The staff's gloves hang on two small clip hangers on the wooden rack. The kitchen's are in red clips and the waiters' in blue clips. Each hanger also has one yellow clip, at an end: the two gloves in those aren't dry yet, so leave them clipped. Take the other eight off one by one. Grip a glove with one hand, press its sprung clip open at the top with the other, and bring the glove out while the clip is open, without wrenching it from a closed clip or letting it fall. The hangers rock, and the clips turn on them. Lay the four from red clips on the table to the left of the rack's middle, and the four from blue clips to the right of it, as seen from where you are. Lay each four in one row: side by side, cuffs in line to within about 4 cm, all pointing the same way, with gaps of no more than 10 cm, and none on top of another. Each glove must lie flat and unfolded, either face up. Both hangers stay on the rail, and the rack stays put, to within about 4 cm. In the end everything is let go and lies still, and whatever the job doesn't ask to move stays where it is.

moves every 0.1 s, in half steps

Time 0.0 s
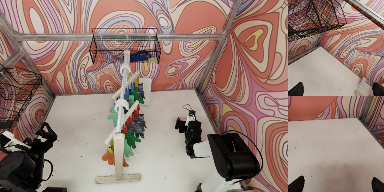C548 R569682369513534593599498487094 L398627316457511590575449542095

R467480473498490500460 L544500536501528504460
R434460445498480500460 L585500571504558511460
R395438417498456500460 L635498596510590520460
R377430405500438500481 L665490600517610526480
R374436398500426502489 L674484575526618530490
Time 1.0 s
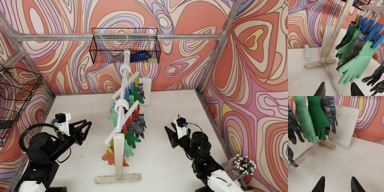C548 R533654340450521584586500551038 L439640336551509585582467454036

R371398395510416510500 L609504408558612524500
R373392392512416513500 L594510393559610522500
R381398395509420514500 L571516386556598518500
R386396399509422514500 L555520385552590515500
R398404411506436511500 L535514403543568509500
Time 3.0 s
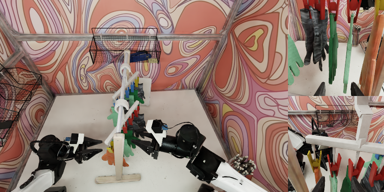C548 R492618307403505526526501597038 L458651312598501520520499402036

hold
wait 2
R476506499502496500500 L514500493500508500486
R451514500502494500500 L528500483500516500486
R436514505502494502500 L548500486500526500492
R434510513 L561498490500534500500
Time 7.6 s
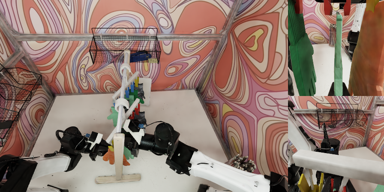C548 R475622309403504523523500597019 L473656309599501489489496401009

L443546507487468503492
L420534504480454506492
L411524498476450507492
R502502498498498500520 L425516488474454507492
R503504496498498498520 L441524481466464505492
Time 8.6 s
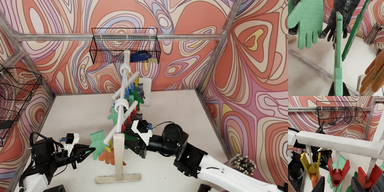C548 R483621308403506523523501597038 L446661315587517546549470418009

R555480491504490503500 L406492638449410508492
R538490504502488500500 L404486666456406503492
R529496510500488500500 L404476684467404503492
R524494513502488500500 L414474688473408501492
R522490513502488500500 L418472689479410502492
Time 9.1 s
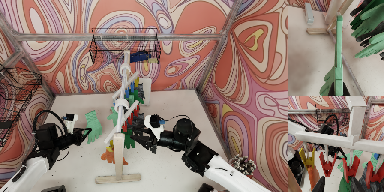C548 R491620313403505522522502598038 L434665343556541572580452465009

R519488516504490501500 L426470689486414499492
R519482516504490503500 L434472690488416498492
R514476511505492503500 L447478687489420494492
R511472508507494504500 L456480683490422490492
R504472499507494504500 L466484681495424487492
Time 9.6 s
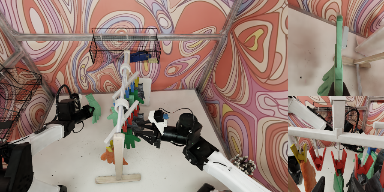C548 R495621317402506521521504598038 L428666378524553581585448509009

R503474496507494504500 L473492676495426487492
R501478496507496504500 L481506670495432485492
R501478496507496504500 L484514664493436482492
R500478498507496504500 L479524639496446481492
R500478498507496504500 L475532617496456479492
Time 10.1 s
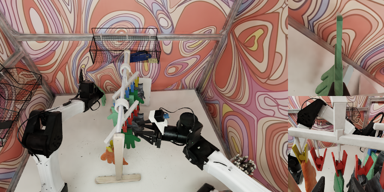C548 R495621317402506520520503598038 L430671412502555583570440538009

R500480498507498504500 L455538570493466474492
R500484498 L440540543490472469492
R500490498 L421538516489474465492
R500492498 L406532511487474463492
R500492500 L410536500486476458492
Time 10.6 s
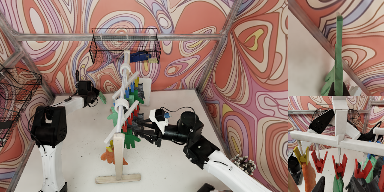C548 R495619317402504519519501598038 L418680418500561579550431553009

R500496500 L422542492485480456492
L439544481483482456492
L448546477481482455492
L461542471482484457492
L470540469482486459492
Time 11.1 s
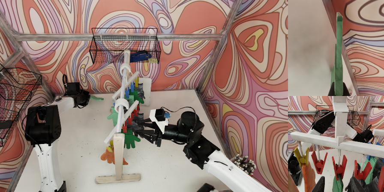C548 R495618317402504519519501598038 L406687415506568573524428565009

L480536467485488466532
L487536465485490472532
L488538449485494485524
L486530438485496495500
L481504425484502509500
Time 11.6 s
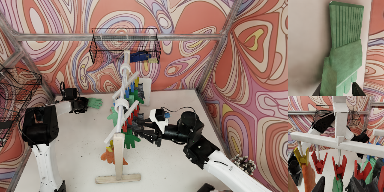C548 R495618317402504519519501598038 L404698405512575565511434574040

L475464423488506520500
L481424437497516534500
L481398453505526546500
L507384458524548550500
L530380455536566552500
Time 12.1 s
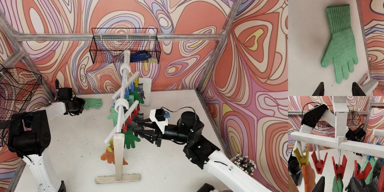C548 R495618317402504519519501598038 L403687395508576564529437572040

L559400433547582549500
L580408429558592543500
L594418420566598538500
L601416419573598534500
L603410417580596529500
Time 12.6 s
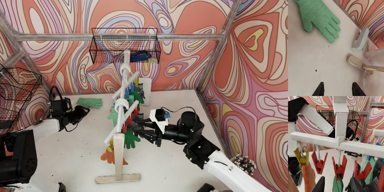C548 R495618317402504519519501598038 L419676373533560573571434523040

L605406416586594526500
L605406409592590521500
L604408403594590518500
L602410393595588514500
L600410384596588512500
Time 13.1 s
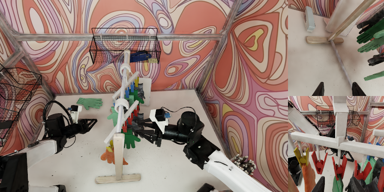C548 R495618317402504519519501598038 L437667353567532567570444457040

L596412373596586510500
L591416366594586509500
L583422366593582507500
L577428367589580504500
L569442384575570501500
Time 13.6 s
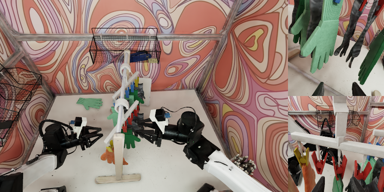C548 R495618317402504519519501598038 L454656329593507536537478410040

L564450401564564499500
L551464433546548497500
L538478457529534498500
L521490478515520499500
L510494490508510500500
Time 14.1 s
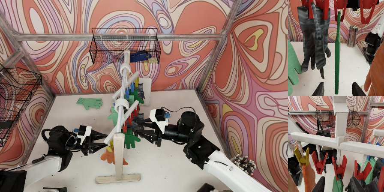C548 R495618317402504519519501598038 L463652319599501511511497401040

L503494496506504499500
L502496500
L500494500
L500496500
hold
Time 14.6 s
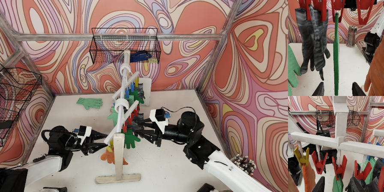C548 R495618317402504519519501598038 L463651318599500510510499401040

hold
hold
R485504503498504500500 L525498505500504500486
R468508508498510500500 L549500512500506500486
R452510514500510500500 L568498516500506500492
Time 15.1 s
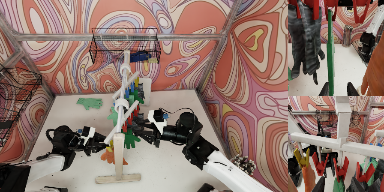C548 R492619316402504519519500598038 L468652317600501503503497400026

R444514523498512500500 L570492525504500501500
R444510531498512500500 L562488527506496499500
R445498529502510502500 L554488528506494499500
R456484526503508505500 L533492527504490499500
R465474521505508507500 L517490524504490499500
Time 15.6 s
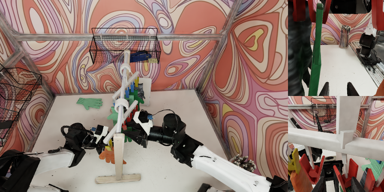C548 R482625319403508522522502597038 L479653318600501499500497400026

R480474516505506507500 L506488522506490499500
R487474512505504507500 L502488519504492499500
R492476511503504507500 L503490517504494499500
R492476509503502507500 L503490515504496499500
R492478507 L502492511
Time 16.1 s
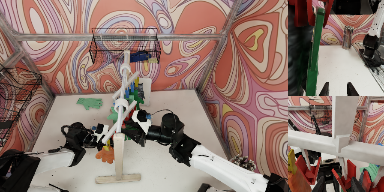C548 R481624320403506524524501597038 L479652320600501502502498400026

R492480507 L503496507502498500491
R493482505 L502498502502498500491
R495488503 L500500500500500500495
R498494502
R498498500
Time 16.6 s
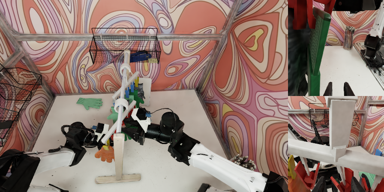C548 R480621321403504524524500597038 L480651320600501503503499400017

hold
L500500500500500500483
L500500500500500500483
L500500500500500500495
hold
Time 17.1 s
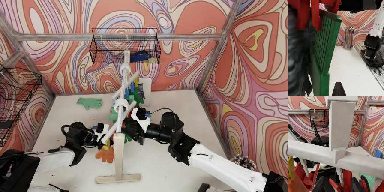C548 R480621320403504525525500597038 L480651320600501503503499400000

hold
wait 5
R513504497 L473500492
R524504493498498498500 L448500487500504500500
R537506487 L432502475
R547506479496496497500 L428506463498504502500
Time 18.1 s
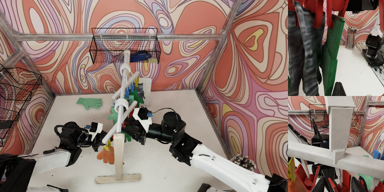C548 R482620320403503525525500597038 L472651321600500506506500400000

R556508477497496495500 L445508452496504501534
R556510477495496495500 L455508452496502501534
R548512484495498495500 L471510461496502499522
R539514488497498495500 L479510473496500499500
R524520491497498495500 L490510481
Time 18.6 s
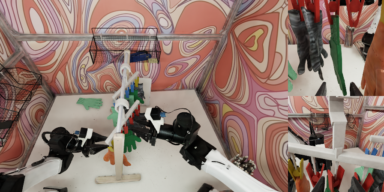C548 R491616318403501525525500597038 L465651316600500508508500400033

R514526493495498495500 L495504487
R508526491495498495500 L496502489
R508524493497498495500 L498502489
R508522493 L498504489
R508522493 L498504491
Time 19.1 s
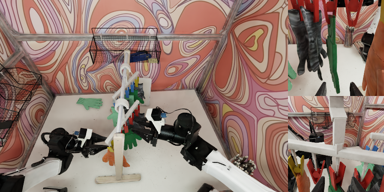C548 R492617318403502525525500597038 L465651315600500508508500400033

R507516495 L498504491
R505508497 L497502495
hold
hold
hold
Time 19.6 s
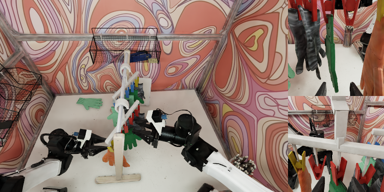C548 R493619317403504524524501597038 L464651314600500507507499400033

hold
hold
R498500502 L520500510500502500495
R495502503 L541498521500506500495
R493502503500498500500 L555498530500506500500
R491502504 L561492539504502501500
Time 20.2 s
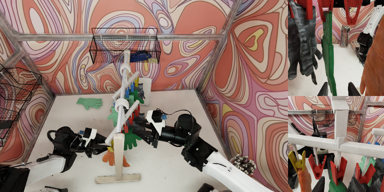C548 R493619317403504524524501597038 L470652315600501501501497400029

R489504506 L559490539506500499500
R487502505 L560492535504500499500
R485500505502496502500 L549498529504500501500
R485496503 L540496525504500501500
R487496505 L525494519
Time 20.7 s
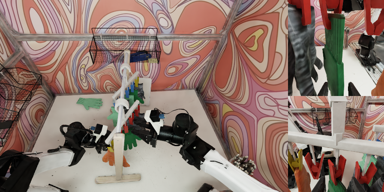C548 R491621318403505524524502597038 L479651318600501498498498400029

R487494503504496503500 L515498515
R485494503504496503500 L510502512500498500487
R483494503 L508502512500498500487
R478492506 L508502510500498500477
R472488506504498503500 L508498510502498500484
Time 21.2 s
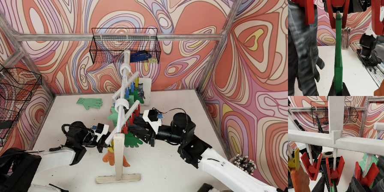C548 R490623319403506522523502597038 L480652319600501498498498400008

R466486507505498505500 L507496508502500500492
R461480508505500505500 L505496507502498500492
R461474510507500506500 L503496507502498498492
R461472512507502506500
R469472510507502508500
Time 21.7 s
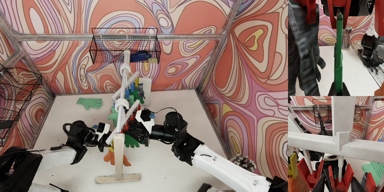C548 R484624319402507519520503598038 L480652320600501499499498400008

R478476508505502505500
R486476507505502505500
R488474508505502505500
R489476506505502505500
R489478506503502505500
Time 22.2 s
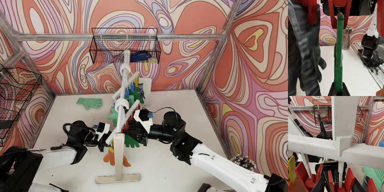C548 R483624319402507519520502598038 L480652320600501499499498400008

R489478506503502505500
R492482507503502505500
R495488503
R500494502
hold
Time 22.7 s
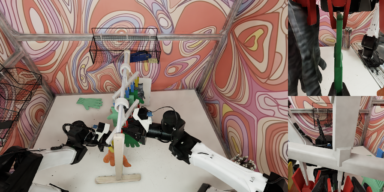C548 R481621320402505520520500598038 L480651320600500499499499400008

hold
hold
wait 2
R500500500500500500472
R500500500500500500472
R500500500500500500483
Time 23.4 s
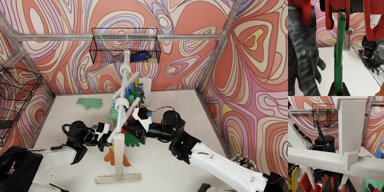C548 R481621320402504521521501598020 L480651320600500499499500400008

R500504500500500500491 L498506498
R500502500500500500491 L498506498
R500502500500500500491 L498506498
L495522497500502502492
L489540494502504500492
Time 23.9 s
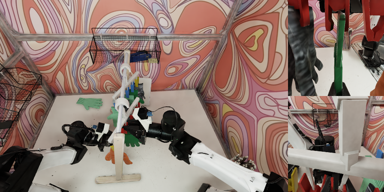C548 R481621320402504521521501598020 L481651320600500499499501400009

L463562492491496504492
L437574489480490508492
L405562486465470513492
L390554481452456514492
R502504498498500500520 L396550470439440518492
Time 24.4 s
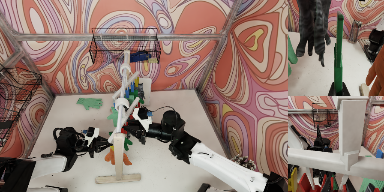C548 R481621320402504521521501598022 L465660319598506518519486403009

R503504496498498498520 L407562468426428519492
R519504490498496498514 L417566477419418516492
R534502485 L417568489416410513492
R555500481 L406556517421402506492
R572498480 L393542541426398501492
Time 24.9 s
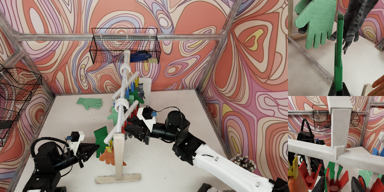C548 R486619320402503521522500598038 L449661317577523560564466431009

R568500488497502495500 L379518579438394493492
R556506495495504495500 L372488606453390492492
R540514504495506495500 L380484634464394486492
R532520513493508494500 L390482653469396481492
R525522516493510494500 L412490668480404479492
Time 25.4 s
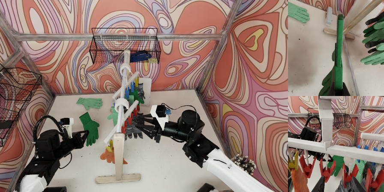C548 R496616322404502527527500596038 L431664338534547581585448494009

R525518516495510495500 L426484677490408480492
R525514516495510495500 L440486680498416479492
R525512516495510495500 L451488678504422480492
R520512510497508495500 L456500662506436479492
R517510506497506495500 L462516643504446478492
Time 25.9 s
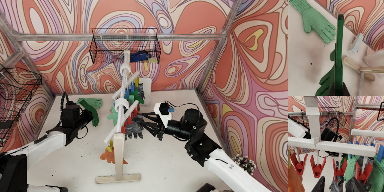C548 R499617325405503532532501595038 L425670370504556583573442536009

R512508502 L451528598501460474492
R510508500 L444536564498468469492
R508508500 L426536530495472464492
R508506500 L417536515492474461492
R508506500 L422538504489478457492
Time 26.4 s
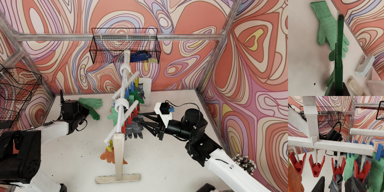C548 R500617326406503533533501594038 L412678380498560580552433552009

R507506497 L429542497487482454492
R507504497 L440550485483484454492
R504504499 L448556477479484453492
R502504500 L463552470481486455492
R500504502 L474548468481488455492
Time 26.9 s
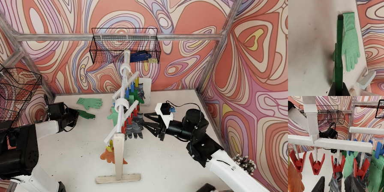C548 R501618325406504534534501594038 L399685377503566575528427563009

L487546467482490461492
L493542466483492466492
L497540456484494478532
L495542444482498486532
L493532425477502501524
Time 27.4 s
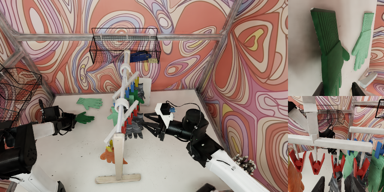C548 R501618325406505534534501594038 L397691370510572569512430571039

L490512418474508515500
L497464436487520532500
L504434452495532544500
L531426461513552548500
L558430467527570548500
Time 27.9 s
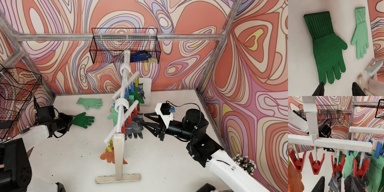C548 R501618325406505534534501594038 L398679362507572569536433565040

L587446465538584543500
L605456465547592538500
L613458466556594534500
L617450469565596532500
L619442468572594527500
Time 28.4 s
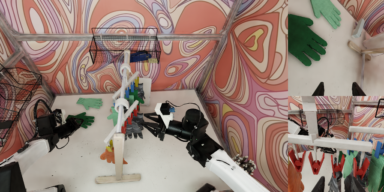C548 R501618325406505534534501594038 L416673355533555577572433517040

L620436466577594524500
L621434460581592521500
L622434454584592518500
L617432447585590514500
L613432440585590512500
